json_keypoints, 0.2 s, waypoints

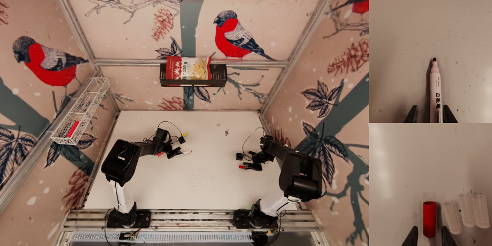R 269 -324 31, 6 32 -95, 99 -12 2, 27. L 362 70 38, 22 -69 -69, -96 -29 -2, 27. Camera -100 46 874, 64 0 -77, 0 -100 1
{"right": {"points": [262.4, -362.1, 144.6, 246.1, -320.7, 30.8, 292.3, -326.3, 31.6]}, "left": {"points": [335.4, 152.5, 121.2, 339.8, 63.1, 37.9, 384.7, 76.8, 38.8]}}

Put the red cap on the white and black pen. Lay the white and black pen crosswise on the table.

{"right": {"points": [263.3, -362.3, 134.4, 241.6, -319.0, 22.1, 288.5, -324.7, 20.8]}, "left": {"points": [331.5, 151.5, 105.1, 332.1, 64.2, 19.5, 377.3, 78.4, 18.4]}}
